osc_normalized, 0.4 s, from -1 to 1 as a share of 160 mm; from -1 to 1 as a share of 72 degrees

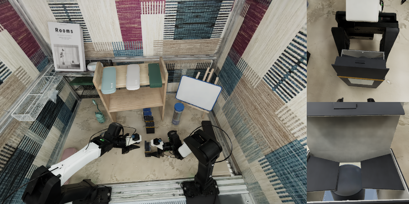R 221 -20 59, 2 97 -26, 100 -2 0, 61. L 222 47 137, 9 -78 -62, -100 -7 -5, 22. Camera -83 -31 900, 64 -4 -77, -6 -100 0

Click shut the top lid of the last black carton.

[0.000, 0.000, 0.000, 0.000, 0.000, 0.000, -0.27, 0.003, -0.077, -0.004, 0.005, 0.010, -0.024, 0.62]
